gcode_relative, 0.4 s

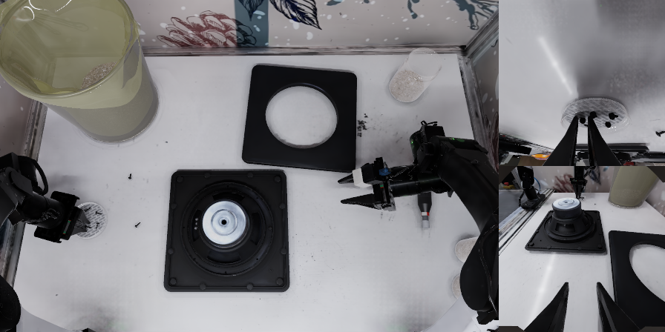R 335 -193 98, -5 88 -48, 100 6 -1, 41. L 274 398 17, -8 -25 -96, 97 -25 -1, 15. Camera 147 2 848, 31 1 -95, 0 -100 -1

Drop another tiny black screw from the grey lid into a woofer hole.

T1 G91 G1 X0.0 Y0.0 Z0.0 A0.0 B0.0 C0.0 S40.4
T2 G91 G1 X0.1 Y0.1 Z0.3 A0.0 B0.0 C0.0 S12.1
